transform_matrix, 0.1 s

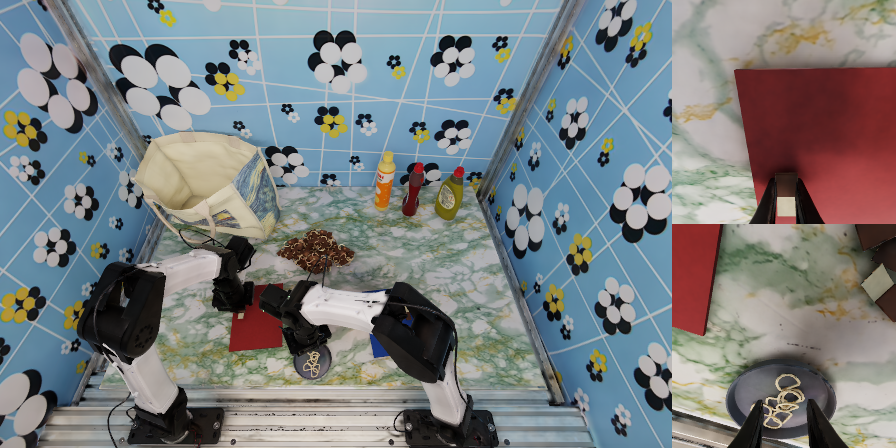R 173 17 41, 0 1 -100, 44 -90 -1, 30. L 283 217 20, -2 1 -100, 9 -100 -1, 13. Camera -120 -60 886, 63 1 -77, 1 -100 -1
right matrix: 0.896 0.443 -0.005 0.173 0.443 -0.896 0.010 0.017 0.000 -0.011 -1.000 0.041; gripper: 0.030
left matrix: 0.995 0.093 -0.018 0.283 0.094 -0.996 0.006 0.217 -0.017 -0.007 -1.000 0.020; gripper: 0.013

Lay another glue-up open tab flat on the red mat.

right matrix: 0.896 0.444 -0.006 0.173 0.444 -0.896 -0.003 0.015 -0.006 0.000 -1.000 0.037
left matrix: 0.996 0.092 -0.013 0.284 0.092 -0.996 0.005 0.217 -0.013 -0.006 -1.000 0.020; gripper: 0.009
